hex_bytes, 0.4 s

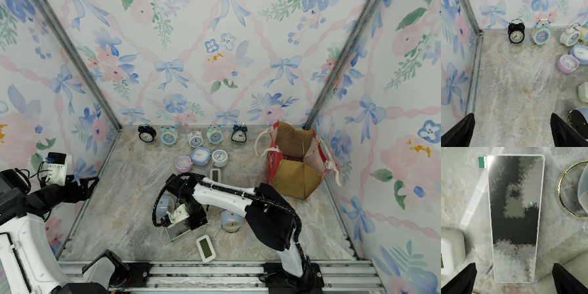R -111 736 232, -14 99 -8, -49 0 87, 81. L -457 534 291, 6 60 80, 100 0 -7, 81. Camera 796, 0 78 63, 100 0 0

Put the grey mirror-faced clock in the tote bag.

8028017F38008008001D37FF7FB8008008008001F9
